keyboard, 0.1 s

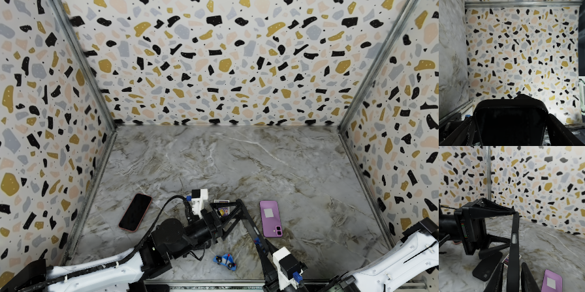R 115 601 198, -47 1 88, 88 -9 47, 19. L 54 618 294, 88 -8 47, -6 -100 -4, 74. Camera 889, 1 76 65, 100 -1 0

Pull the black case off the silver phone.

R> x1 L> d1 f1 s1 x14
